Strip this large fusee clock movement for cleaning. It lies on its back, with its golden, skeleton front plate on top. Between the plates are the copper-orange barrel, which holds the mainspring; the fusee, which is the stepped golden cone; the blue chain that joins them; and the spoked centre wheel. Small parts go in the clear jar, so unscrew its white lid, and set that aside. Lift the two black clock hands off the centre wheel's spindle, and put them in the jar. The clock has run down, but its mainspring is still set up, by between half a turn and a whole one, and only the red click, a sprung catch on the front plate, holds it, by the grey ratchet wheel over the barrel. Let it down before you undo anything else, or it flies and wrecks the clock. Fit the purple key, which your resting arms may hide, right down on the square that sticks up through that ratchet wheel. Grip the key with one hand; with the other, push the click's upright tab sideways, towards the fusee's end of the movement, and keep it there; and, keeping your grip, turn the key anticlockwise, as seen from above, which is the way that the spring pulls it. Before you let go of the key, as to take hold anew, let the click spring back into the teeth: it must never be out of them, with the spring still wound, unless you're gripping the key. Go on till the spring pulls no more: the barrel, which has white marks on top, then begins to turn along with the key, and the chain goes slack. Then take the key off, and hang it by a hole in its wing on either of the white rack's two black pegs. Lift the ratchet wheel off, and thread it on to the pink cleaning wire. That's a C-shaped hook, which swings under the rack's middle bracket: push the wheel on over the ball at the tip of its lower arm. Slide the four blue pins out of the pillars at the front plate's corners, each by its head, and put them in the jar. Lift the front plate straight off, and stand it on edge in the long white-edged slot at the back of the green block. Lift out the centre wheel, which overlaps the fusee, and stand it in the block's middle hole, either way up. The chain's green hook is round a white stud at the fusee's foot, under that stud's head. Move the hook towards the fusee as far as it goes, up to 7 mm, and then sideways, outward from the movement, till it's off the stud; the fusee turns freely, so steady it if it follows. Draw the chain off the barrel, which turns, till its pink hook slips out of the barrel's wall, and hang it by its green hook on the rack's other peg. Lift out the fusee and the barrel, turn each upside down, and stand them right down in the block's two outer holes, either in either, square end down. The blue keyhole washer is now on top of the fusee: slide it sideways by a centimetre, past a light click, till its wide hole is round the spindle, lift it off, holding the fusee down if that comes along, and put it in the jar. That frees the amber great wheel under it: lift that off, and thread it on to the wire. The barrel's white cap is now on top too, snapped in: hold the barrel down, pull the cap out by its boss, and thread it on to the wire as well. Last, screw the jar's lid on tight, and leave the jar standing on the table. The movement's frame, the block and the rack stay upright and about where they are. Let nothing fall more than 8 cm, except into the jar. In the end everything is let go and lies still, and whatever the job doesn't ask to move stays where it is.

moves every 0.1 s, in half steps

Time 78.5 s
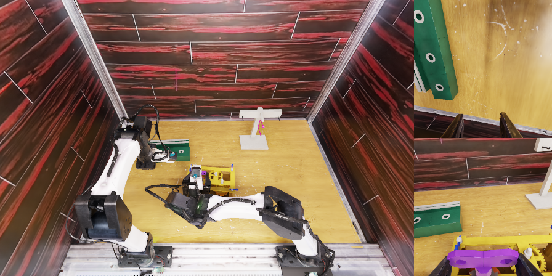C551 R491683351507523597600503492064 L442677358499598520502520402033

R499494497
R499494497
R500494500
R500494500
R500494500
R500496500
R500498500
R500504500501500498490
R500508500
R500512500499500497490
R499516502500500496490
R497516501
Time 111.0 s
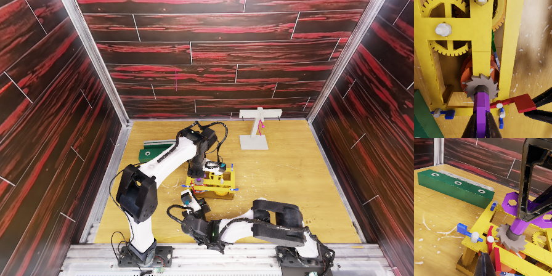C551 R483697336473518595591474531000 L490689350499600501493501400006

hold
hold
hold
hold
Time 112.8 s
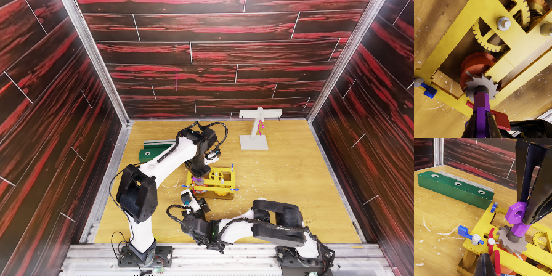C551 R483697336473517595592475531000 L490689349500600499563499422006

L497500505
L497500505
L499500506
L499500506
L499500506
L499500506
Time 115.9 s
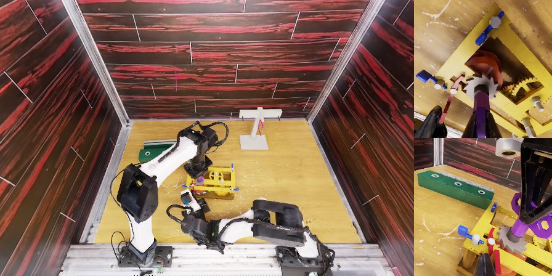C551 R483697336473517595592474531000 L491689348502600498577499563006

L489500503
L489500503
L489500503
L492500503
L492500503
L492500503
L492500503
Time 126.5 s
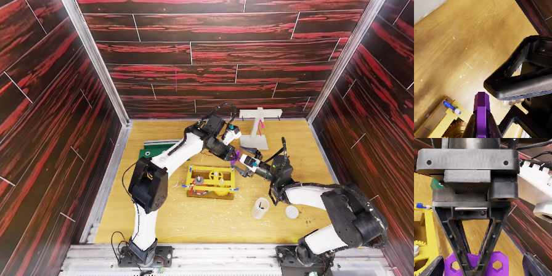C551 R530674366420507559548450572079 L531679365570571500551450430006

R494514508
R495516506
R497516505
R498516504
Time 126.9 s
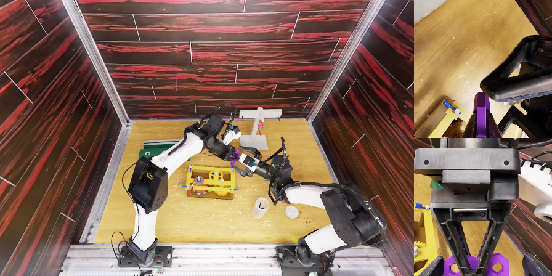C551 R530674367420507559548450572079 L531679365570571500551450430006

R498516504
R498512504
R499506502
hold
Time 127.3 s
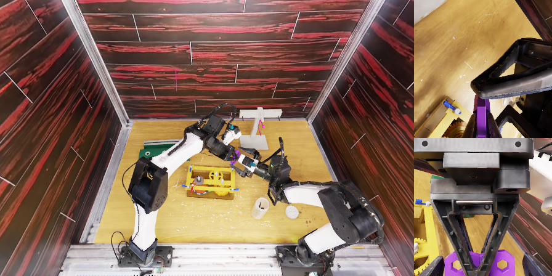C551 R530676367420509560548450572079 L531679365570571500551450430006

hold
hold
hold
hold
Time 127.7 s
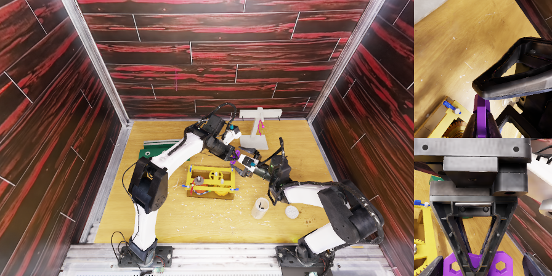C551 R530675367420508560548449571079 L531678365570571500551450430006

R499502497500498500460
R498502499500498500460
R502500501500500500460 L497502496
R502500501500500500460 L498502495
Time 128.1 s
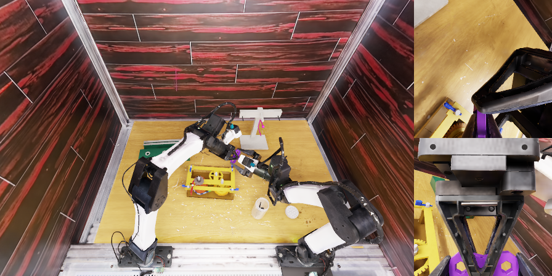C551 R529675367420508559548449572064 L531678366571571501551451429006

R502500501500500500460 L498502495
L497502496
L497502496
L497502496
L498502495
L497502496
L497502496
L497502496
L497502496
L499502497
L500502496
L499502497
L499502497
L499502497
L499502497497500501519
L499502497497500501519
L501502498497500501514
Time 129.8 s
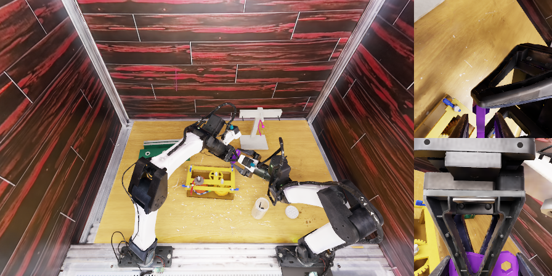C551 R529676367420508559547449572064 L530678365569572499551450430023

L504500505
L505498507
L507498508
L501494507
L496490507
L485478508
L471464508
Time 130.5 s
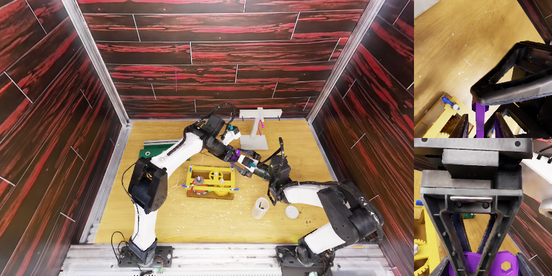C551 R529676367420508559547449572064 L530678364569572498552449431023

R511498505503502499490 L453452505
R521496511505504498490 L443438502507502499500
R544494520512508495490 L427448494510504507500
R561490529518510491490 L417462487512506513500
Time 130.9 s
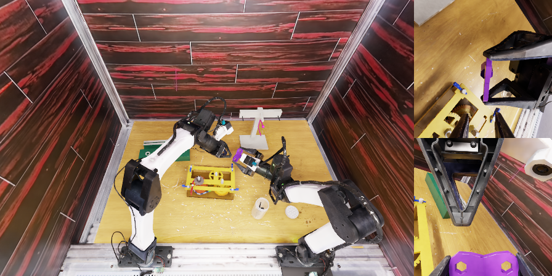C551 R534675370422508562549446568064 L521671365569572501553450431023

R553490523518508491490 L429482484508508515500
R554488521521506490490 L423500483508508520500
R556488522524506488490 L417518482507508526500
R566488529527508487490 L402524481509508531500
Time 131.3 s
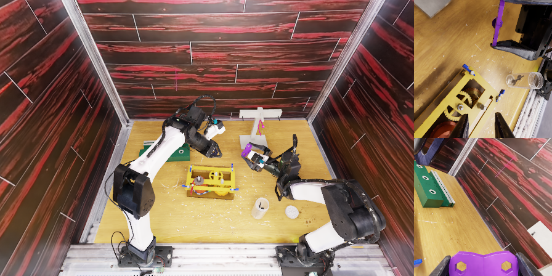C551 R544674375427505568550437559064 L510668363565576502554456428023

R548492520521506490490 L421522484509506527500
R541494521522504489490 L419522483509506527500
R545490525524504488490 L415524481508508529500
R559490535528508485490 L400528480508508533500
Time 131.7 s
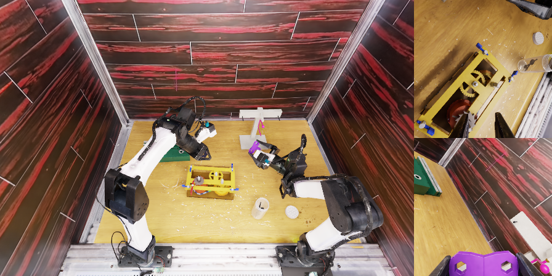C551 R553675379431504572549429551064 L499669361557582504556464426023

R547486531523506489490 L418524485508506529500
R542480533524506488490 L418524480508508529500
R543480535525506486490 L414524479507508530500
R555484546527510482490 L398526479508508533500
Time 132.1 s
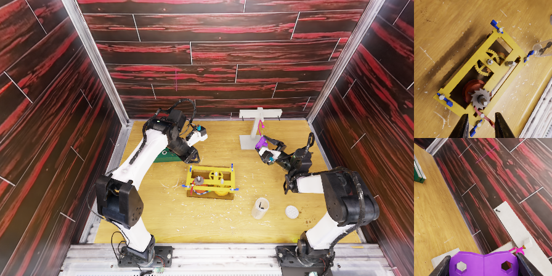C551 R561674386435500576547422541064 L487671358548587506558474423023

R544490534521508486490 L416522484506506528500
R542492537521508486490 L417522482505508530500
R542492542523508485490 L414524479504510531500
R553492554525510481490 L400526476505510534500
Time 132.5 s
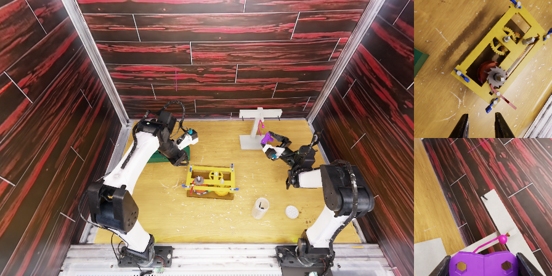C551 R568674393439498579543415531064 L475672356539592509559483421023

R544492541521508486490 L416522480503508529500
R540490541519508485490 L417520478503508529500
R540492545520508483490 L413522478504510531500
R547496558521512481490 L398526475503510533500
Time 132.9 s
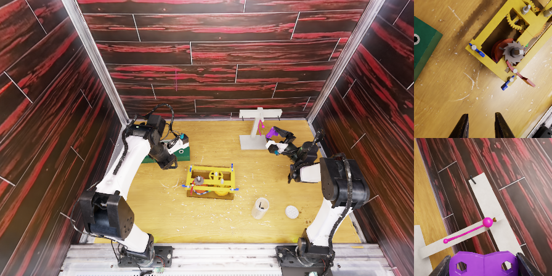C551 R575674400442494582538410520064 L463674354529595513559493420023

R540498545516510486490 L419520479502508528500
R535500538513508488490 L419518479503510529500
R531496536513508488490 L415520477502510530500
R534496540513510488490 L403522475501510532500
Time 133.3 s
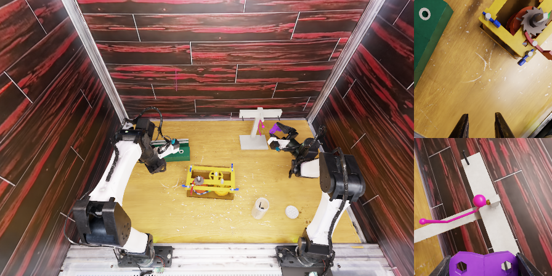C551 R580674407445492583532406513064 L452675351519597516558502419023

R528498532509508491490 L419516483502508528500
R522500523505506494490 L430516487502510526500
R517502515505506496490 L439516487502510523500
R516502513504506497490 L441516488500508522500
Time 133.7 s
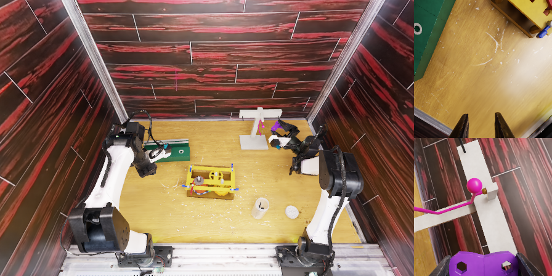C551 R582674410446491584529405509064 L442676349510598518556509418023

R514504512 L446512491501506521500
R514502512 L454512492500506518500
R514498512 L462512492499506515500
R513498509 L470512493498504513500
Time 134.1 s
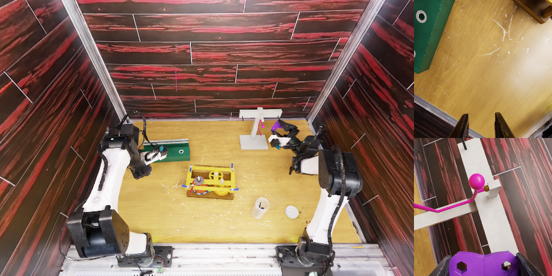C551 R583674411447491584529405508064 L437677348506598520554514417023

R513498509 L471512494498504513500
R512500508 L471512494498504513500
R512500506 L468510493498502513500
R511502505 L468510493498502513500
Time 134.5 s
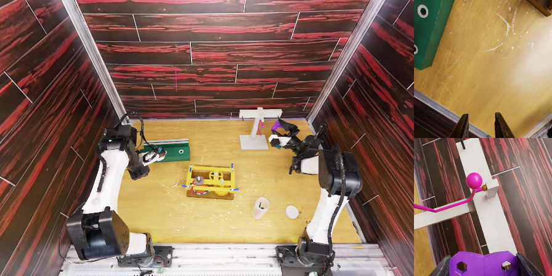C551 R583674411447491584529404508064 L434677348503598521553516417023

R511502505 L474510493496502512500
R511502505 L480510494495502509500
R506500505 L485510494496502507500
R505500503 L487510495496502507500
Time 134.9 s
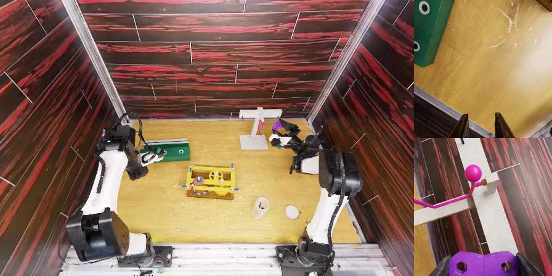C551 R584674412448491585529405507064 L433677348502598521552517416023

L487510495495500506500
L487508495495500506500
L489508495495500506500
L493508496
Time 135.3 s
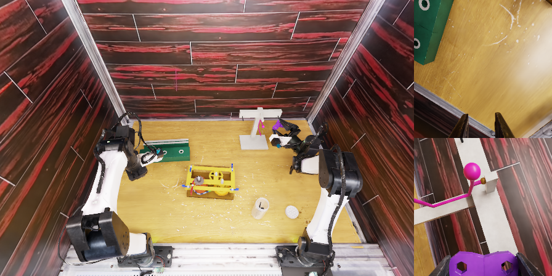C551 R584674412448491585529405507064 L432677348499598521552518416023

L497508496
L499506497
L501506498
L502504496
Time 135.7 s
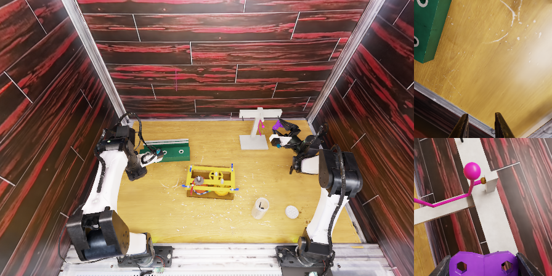C551 R585674412448491585529405507064 L431678348498598520551518416023

L502502496
hold
hold
hold
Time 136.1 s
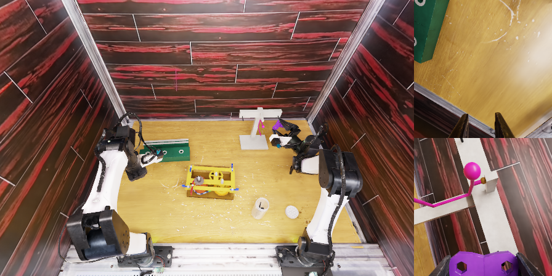C551 R585674412448491585529405507064 L431678347498598519551517416023

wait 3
R499502502
R501502503501500498490
R504502505501502498490
R505498507
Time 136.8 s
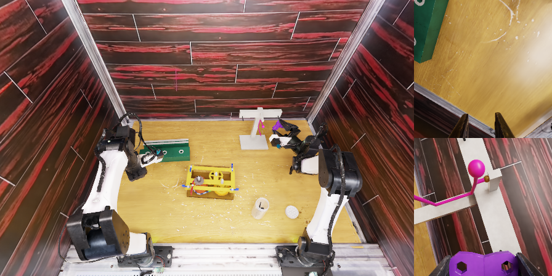C551 R585675412449491585529405508064 L431678347498598519551517416023

R507496508501504498490
R507496508
R505498507
R504498506
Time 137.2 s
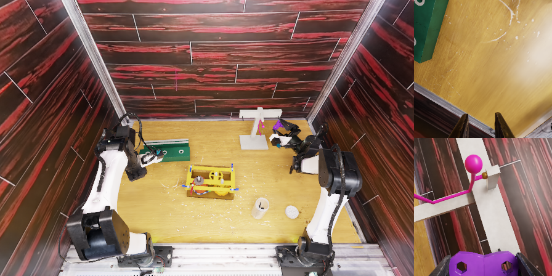C551 R585675413449491586529404507064 L431678347498598519551517416023

R503500504
R503500504
R503500504
hold
hold
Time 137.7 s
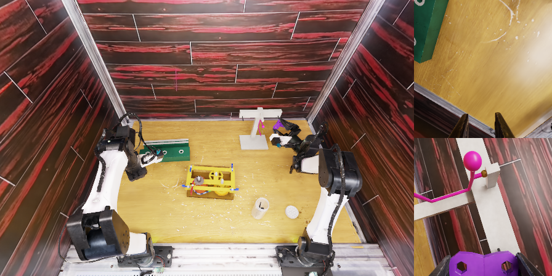C551 R586675413450491586528404507064 L431678347498598519551517416023

hold
hold
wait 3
R499498502
hold
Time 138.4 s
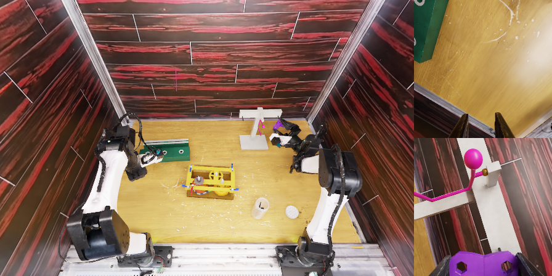C551 R586675413450491586528404507064 L431678347498598519551517416023

R495500504
R495500506
R495502509
R494504512
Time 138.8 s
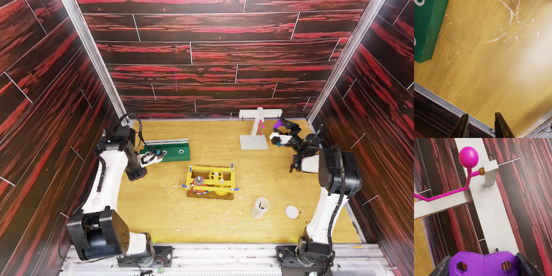C551 R586674414450491586528404506064 L431678347498598519551517416023

R494504515
R495504518500498500490
R497506519
R496506521
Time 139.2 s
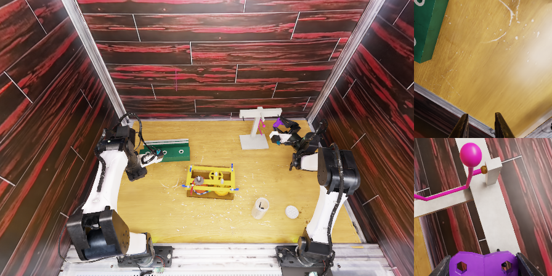C551 R586675417450491586528404506064 L431678347499598519551517416023

R494506517
R494506512
R494506508
R495506506
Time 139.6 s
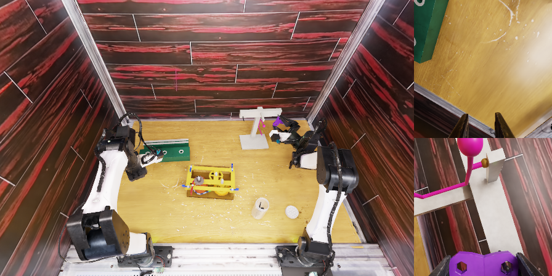C551 R586675419450491586528404506064 L431678347499598519551517416023

R494504504
R494504504
R495504502
R495504502
R495504502
R495504502
R496504500
